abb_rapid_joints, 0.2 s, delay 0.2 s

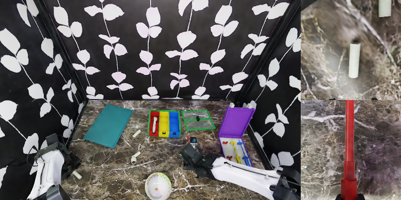R joints 46 85 44 -27 24 42, 263 -137 60, 52 -6 -85, -5 -100 4, 14. L joints 33 75 50 -57 -4 -26, 189 441 94, 7 14 -99, 86 -51 -1, 35. Camera -60 57 836, 70 2 -72, 2 -100 -1
T_ROB_R: MoveAbsJ [45.7,85.4,43.6,-26.9,24.5,42.0], vmax, fine, tool0;
T_ROB_R: g_MoveTo 13.9;
T_ROB_L: MoveAbsJ [32.8,74.9,50.1,-56.6,-4.2,-25.6], vmax, fine, tool0;
T_ROB_L: g_MoveTo 35.4;

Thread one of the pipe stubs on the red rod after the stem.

T_ROB_R: MoveAbsJ [13.8,62.9,26.4,-17.5,5.7,5.9], vmax, fine, tool0;
T_ROB_R: g_MoveTo 0.0;
T_ROB_L: g_MoveTo 36.0;
